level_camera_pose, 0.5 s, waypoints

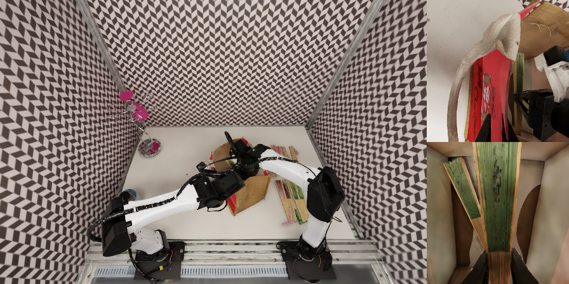R 125 769 416, -11 98 17, 86 1 52, 24. L 20 679 347, 10 71 69, 74 -52 42, 12. Camera 872, -1 77 64, 100 1 0
R531692354489598517586501552024 L505670337510571569574448542012

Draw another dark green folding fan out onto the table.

R525648359466585540586511550000 L505670337510571569574448542000
